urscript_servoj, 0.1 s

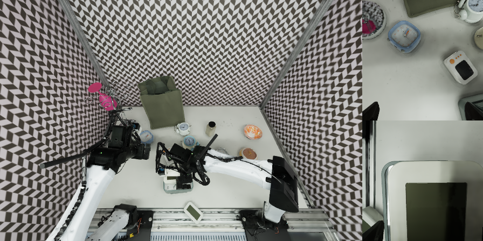R joints 63 107 85 -50 -10 -32, 161 86 110, -3 33 -94, 99 11 1, 92. L joints -9 58 59 -55 0 0, 264 268 209, 55 -8 -83, -14 -99 0, 92. Camera -42 65 794, 63 1 -78, 0 -100 -1
servoj([1.1076, 1.8666, 1.4853, -0.8803, -0.1684, -0.5535]) # right
rq_move(3) # right
servoj([-0.1515, 1.0183, 1.0229, -0.9589, 0.0067, 0.0059]) # left
rq_move(1) # left

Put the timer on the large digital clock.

servoj([1.1063, 1.8645, 1.4923, -0.8953, -0.1703, -0.5573]) # right
rq_move(0) # right
servoj([-0.1678, 1.0268, 1.0237, -0.9588, -0.0063, -0.0168]) # left
rq_move(3) # left
